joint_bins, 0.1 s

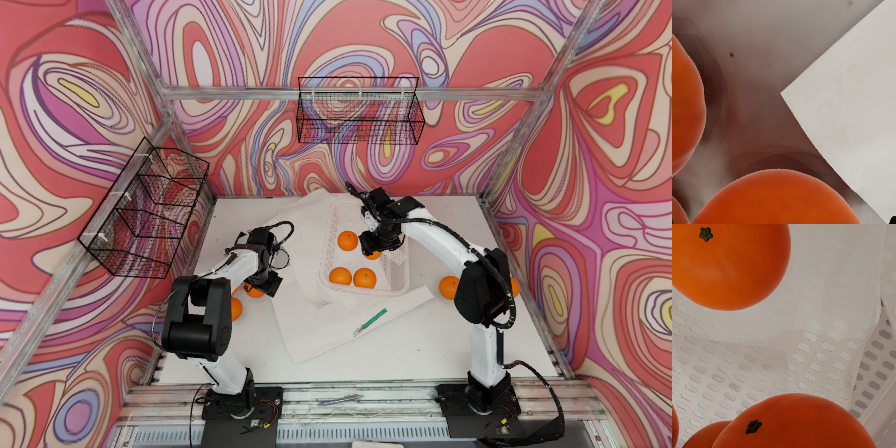R joints 32 120 109 -65 -2 11, 393 -57 131, 21 18 -96, 36 -93 -9, 59. L joints -7 97 58 -41 -14 17, 325 312 40, 19 22 -96, -34 -90 -27, 90. Camera -119 65 881, 63 -1 -77, -1 -100 0

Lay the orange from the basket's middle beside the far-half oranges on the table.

120 110 108 138 127 123 142 127 126 131 120 129 126 245
